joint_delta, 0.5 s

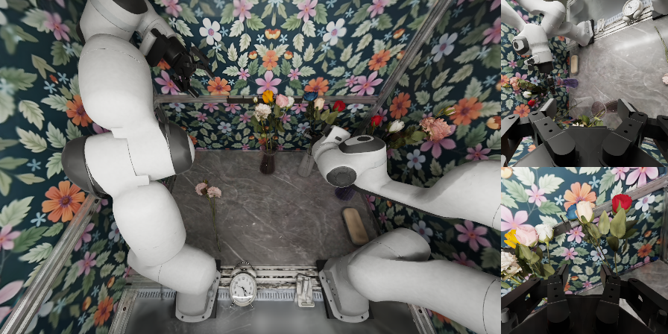R joints 29 -38 -12 -157 -110 152 91, 473 -190 410, 93 -10 -37, -23 -91 -35, 46. L joints -19 14 40 -67 -50 50 142, 492 240 604, -31 -64 -70, 0 74 -68, 85. Camera -91 84 916, 61 0 -79, 0 -100 0

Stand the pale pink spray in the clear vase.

R499474500479522499471501
